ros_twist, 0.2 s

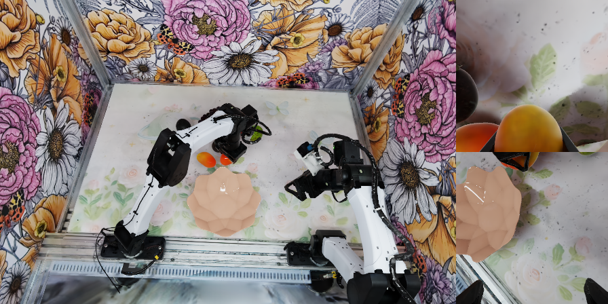R 182 -211 195, 30 54 -79, 62 -74 -27, 91. L 334 0 62, -1 1 -100, -67 -74 0, 48. Camera -193 10 982, 51 0 -86, 4 -100 2

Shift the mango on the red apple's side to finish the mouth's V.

right_twist: {linear: {x: 0.000, y: 0.000, z: 0.000}, angular: {x: 0.00, y: 0.00, z: 0.00}}
right_gripper: {position: 0.092}
left_twist: {linear: {x: -0.001, y: -0.002, z: -0.001}, angular: {x: -0.01, y: -0.01, z: -0.01}}
left_gripper: {position: 0.024}
